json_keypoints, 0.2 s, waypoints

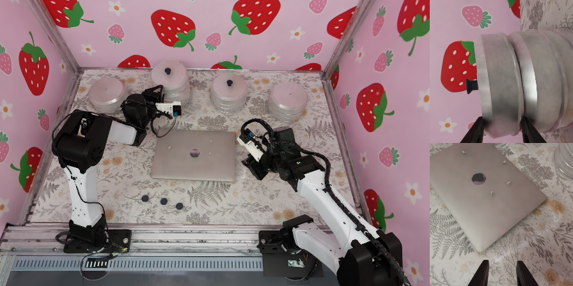R 235 -169 128, 45 49 -75, 74 -67 0, 30. L 535 151 108, 94 -28 -18, -17 6 -98, 41. Camera -144 -49 891, 50 -1 -87, 0 -100 2
{"right": {"points": [181.6, -226.8, 218.1, 216.7, -151.6, 127.8, 253.9, -185.5, 128.0]}, "left": {"points": [421.8, 185.0, 129.1, 529.7, 152.9, 77.7, 539.9, 149.1, 137.6]}}

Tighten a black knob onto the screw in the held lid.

{"right": {"points": [181.6, -226.2, 218.1, 216.8, -151.4, 127.6, 253.4, -185.0, 127.8]}, "left": {"points": [415.7, 186.4, 118.6, 523.4, 153.7, 70.1, 532.8, 150.4, 118.7]}}
